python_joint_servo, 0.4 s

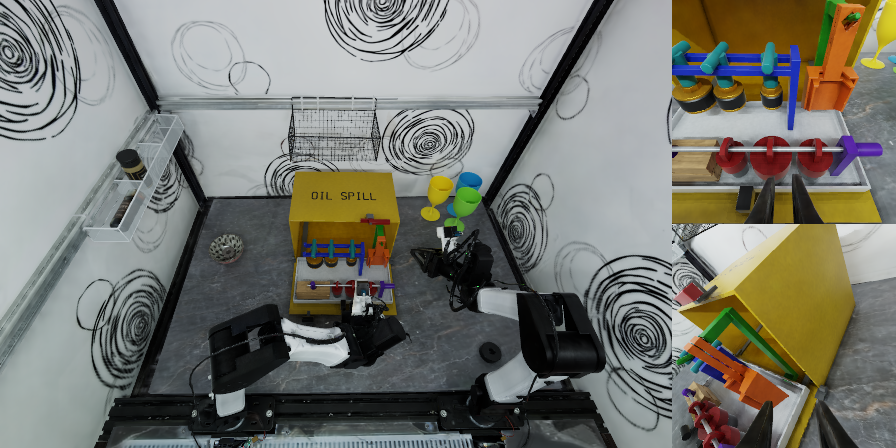R joints -1 92 33 37 -39 15, 397 -198 142, 71 64 -29, 47 -74 -48, 33. L joints -71 104 53 2 -62 -47, 263 -16 118, 93 -2 -37, -1 -100 1, 12. Camera -119 63 901, 64 -2 -77, -1 -100 1
right.servo_j([-0.022, 1.604, 0.579, 0.642, -0.689, 0.269])
right.gripper.move(0.033)
left.servo_j([-1.248, 1.821, 0.927, 0.029, -1.080, -0.825])
left.gripper.move(0.012)

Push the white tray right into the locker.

right.servo_j([0.086, 1.469, 0.560, 0.577, -0.494, 0.605])
right.gripper.move(0.020)
left.servo_j([-1.232, 1.789, 0.793, -0.060, -0.890, -0.990])
left.gripper.move(0.003)
